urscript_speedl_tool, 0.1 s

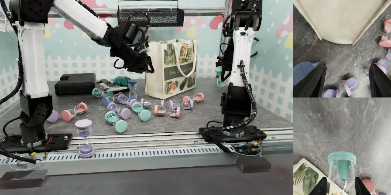R 370 250 992, -21 97 15, 20 19 -96, 38. L -1 194 878, 55 61 57, 79 -15 -60, 56. Camera 346, 0 34 94, 100 0 0

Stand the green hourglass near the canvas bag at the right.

speedl(in_tool([-0.008, 0.022, 0.004, -0.09, -0.18, 0.13]), a=5) # right
rq_move(255) # right
speedl(in_tool([-0.022, 0.073, 0.021, -0.12, -0.12, 0.07]), a=5) # left
rq_move(102) # left
